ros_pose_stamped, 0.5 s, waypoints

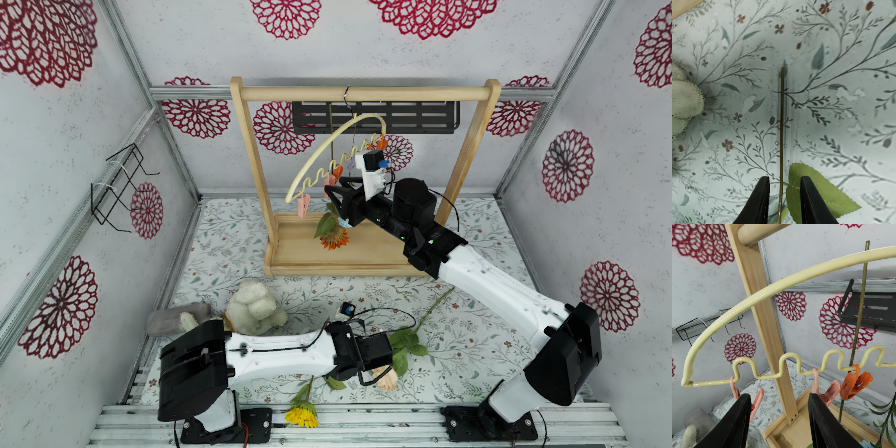R 384 49 411, 66 75 -2, 74 -65 -19, 44. L 149 74 90, 45 16 -88, -24 -92 -29, 24. Camera -122 59 891, 64 -1 -77, -1 -100 0
right_pose: {position: {x: 0.3841, y: 0.0488, z: 0.4109}, orientation: {x: -0.675, y: -0.232, z: -0.607, w: 0.350}}
right_gripper: {position: 0.0440}
left_pose: {position: {x: 0.1490, y: 0.0737, z: 0.0900}, orientation: {x: -0.956, y: 0.153, z: -0.218, w: 0.119}}
left_gripper: {position: 0.0238}

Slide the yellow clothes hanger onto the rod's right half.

right_pose: {position: {x: 0.3852, y: 0.0488, z: 0.4089}, orientation: {x: -0.676, y: -0.232, z: -0.605, w: 0.351}}
right_gripper: {position: 0.0443}
left_pose: {position: {x: 0.1466, y: 0.0870, z: 0.0880}, orientation: {x: -0.954, y: 0.156, z: -0.205, w: 0.155}}
left_gripper: {position: 0.0228}
